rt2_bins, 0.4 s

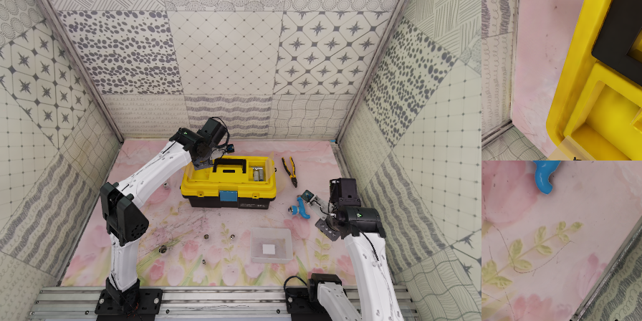R 186 -344 196, 42 -20 -89, 60 -68 44, 54. L 432 94 230, 60 20 -78, -75 -20 -63, 17. Camera -140 -52 873, 65 -1 -76, 0 -100 0

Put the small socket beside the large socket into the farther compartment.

0 128 128 128 128 128 128 107 128 129 123 130 130 128 255
